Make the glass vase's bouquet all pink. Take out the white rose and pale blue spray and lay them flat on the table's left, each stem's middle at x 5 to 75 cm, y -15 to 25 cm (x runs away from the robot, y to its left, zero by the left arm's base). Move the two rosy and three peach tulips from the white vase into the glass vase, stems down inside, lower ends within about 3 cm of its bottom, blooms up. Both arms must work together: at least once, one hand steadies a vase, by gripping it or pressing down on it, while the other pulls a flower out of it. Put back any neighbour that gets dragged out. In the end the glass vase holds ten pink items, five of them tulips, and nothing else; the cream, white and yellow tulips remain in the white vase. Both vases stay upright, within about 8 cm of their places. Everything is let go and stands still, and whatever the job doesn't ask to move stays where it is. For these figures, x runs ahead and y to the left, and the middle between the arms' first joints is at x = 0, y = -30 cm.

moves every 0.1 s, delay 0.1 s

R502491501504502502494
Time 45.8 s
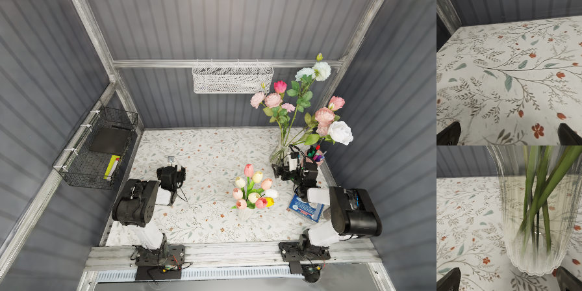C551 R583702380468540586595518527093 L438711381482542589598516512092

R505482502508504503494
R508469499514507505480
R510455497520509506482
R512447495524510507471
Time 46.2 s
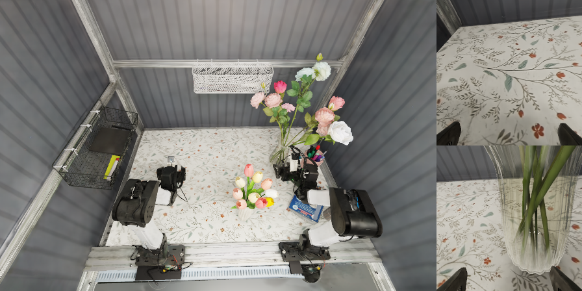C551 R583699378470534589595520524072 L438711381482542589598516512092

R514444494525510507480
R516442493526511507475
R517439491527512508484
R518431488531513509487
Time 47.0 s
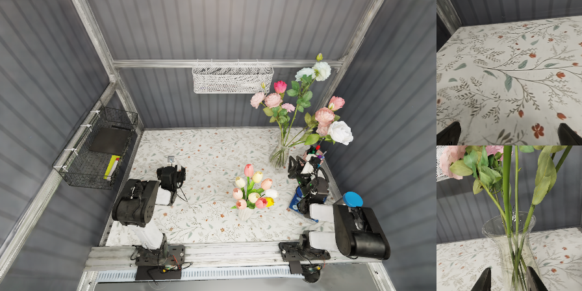C551 R591671372490487599596525513033 L438711381482542589598516512092

R504463489518504504500
R502475492512502502500
R501484494508501502500
R501490496505501501500
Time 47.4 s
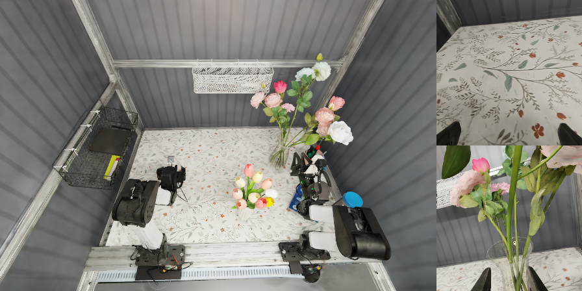C551 R592663370493474596596525513033 L438711381482542589598516512092

R501493497503501501500
R500495498
R500495498
R500495498
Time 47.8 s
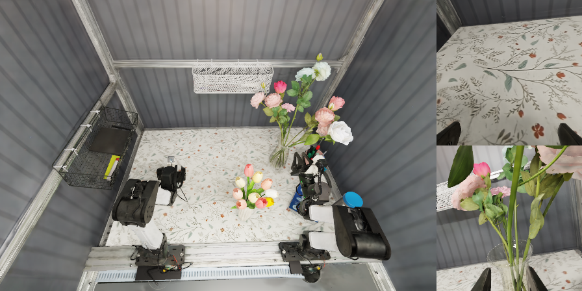C551 R592663370494473596596526513033 L438711381482542589598516512092

R501496498
R500496498
R500498499
hold
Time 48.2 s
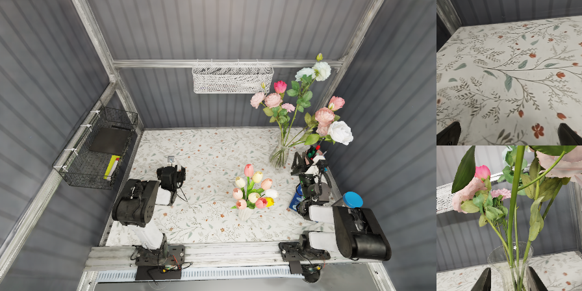C551 R592661370494472596596526513033 L438711381482542589598516512092

hold
hold
hold
R500502504499500501500 L512498499500506498493
R500504507498500501500 L525496497499513497493
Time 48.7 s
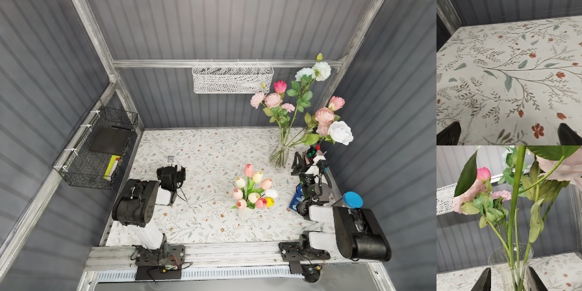C551 R592661369494471596596526513033 L438711381483542589598516512090

R501501514 L546484495502522494477
R502496521 L563471492505529492481
R502490527 L574459490508534490470
R501490530 L577456489508536490479
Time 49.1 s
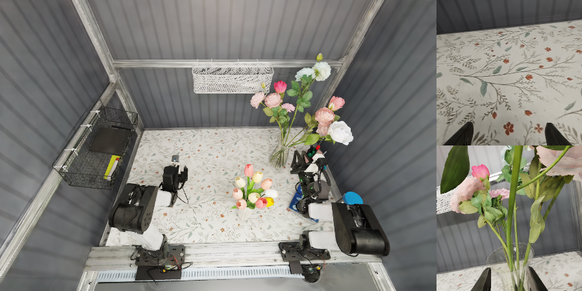C551 R592661373495472596595527513033 L450705380503540592599509493063

R500494528 L576456488508536490477
R499496526 L577454488508536491487
R499497520 L577447489511536490492
R499497516499500500500 L576441489513536489500
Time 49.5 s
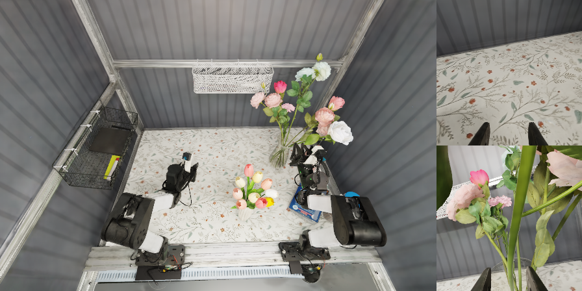C551 R592657380494470595595527514033 L476691377542529586590500456035

R500500511 L574440487513536489500
R500502509 L574438486513537489500
R500500506 L574441484513537489500
R500499505 L573447482511537489500
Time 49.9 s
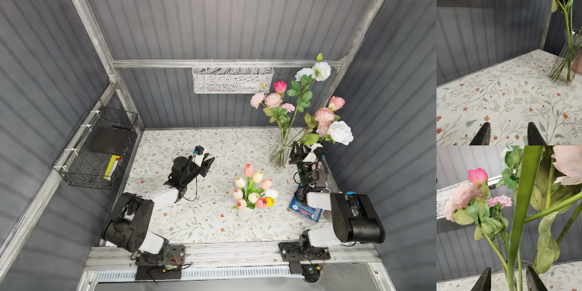C551 R592657382494471596595527514033 L498673375572512568569499427034

R501499505499500500467 L572453480510536489500
R501499505499500500467 L570452479510536489500
R500501505497499500487 L566451480511534489500
R500504504495498501500 L562451480511532489500
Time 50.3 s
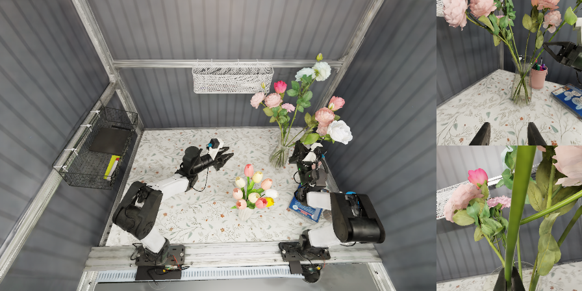C551 R592657382494471596595527514003 L521659371592499539539502408034

R501498500495498501500 L547463487508523492500
R503493495495498502500 L535475493506515494500
R503486491496497502499 L518488497503508497500
R505480490497498502499 L509494498501504498500
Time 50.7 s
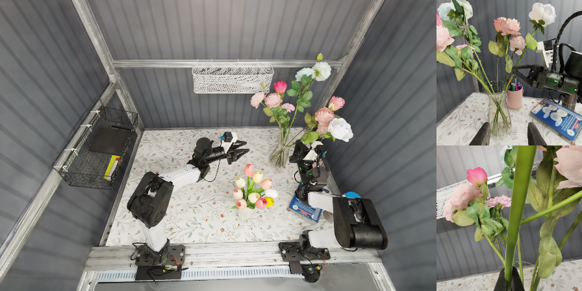C551 R592654381494474596595529514002 L534650369597490521521507403034

R506477490497498501499 L504496498
R505476489497498501499 L503496498
R506476489497497501499 L503496498
R506475488496497501499 L503496499
